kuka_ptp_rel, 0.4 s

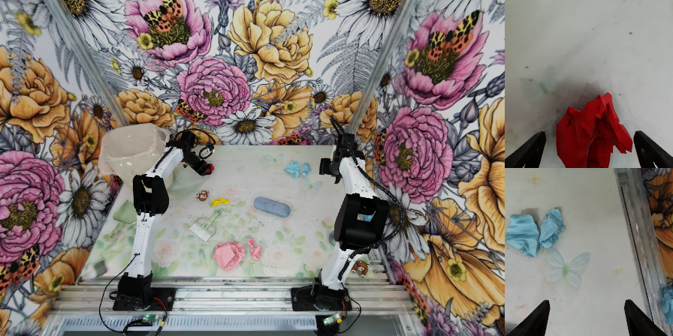R joints -13 105 91 -46 0 -1, 450 -404 156, 48 -11 -87, -20 -98 1, 71. L joints -8 150 139 -58 15 33, 572 175 34, 30 -31 -90, -71 -71 1, 84. Camera -130 -72 878, 64 0 -77, 0 -100 0

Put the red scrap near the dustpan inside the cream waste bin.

R: GRIP(70.4)
L: PTP_REL {A1 -0.01, A2 -0.03, A3 -0.01, A4 0.05, A5 0.00, A6 -0.18}
L: GRIP(84.7)
